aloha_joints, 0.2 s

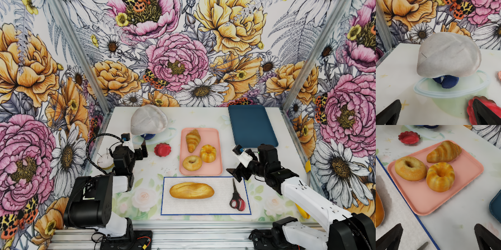R joints 15 65 32 -8 -23 -26, 286 -156 122, 56 57 -60, 76 -64 10, 93. L joints 3 88 22 50 3 -3, 399 319 120, 96 1 -27, 2 -100 6, 93. Camera -131 53 886, 65 0 -76, 0 -100 -1
[0.058, 1.532, 0.388, 0.876, 0.046, -0.044, 1.00, 0.269, 1.139, 0.560, -0.141, -0.409, -0.451, 1.00]

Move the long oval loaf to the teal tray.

[0.058, 1.532, 0.388, 0.876, 0.046, -0.044, 1.00, 0.360, 1.172, 0.619, -0.227, -0.450, -0.517, 1.00]
